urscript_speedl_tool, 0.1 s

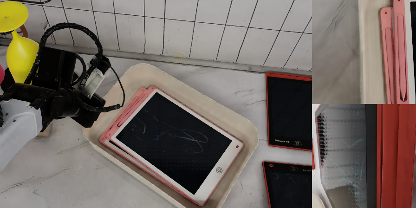R 271 720 105, 30 68 67, -9 72 -69, 35. L -133 690 402, 35 82 45, 81 -2 -59, 3. Camera 766, 1 86 51, 100 -1 0

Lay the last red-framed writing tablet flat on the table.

speedl(in_tool([0.024, 0.146, -0.102, -0.46, -0.44, -0.07]), a=5) # right
rq_move(155) # right
speedl(in_tool([0.000, 0.000, 0.000, 0.00, 0.00, 0.00]), a=5) # left
rq_move(255) # left
